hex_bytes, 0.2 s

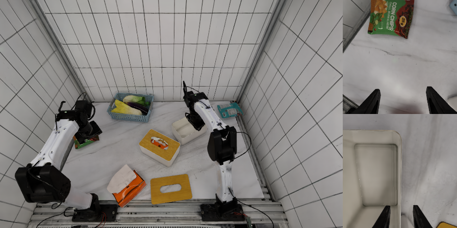R 149 751 543, 19 98 8, 52 -3 -85, 33. L -421 694 444, -22 94 25, 77 1 64, 60. Camera 885, 0 76 65, 100 0 0

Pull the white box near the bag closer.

7F37FF83F800800800A388008008008008008005A8
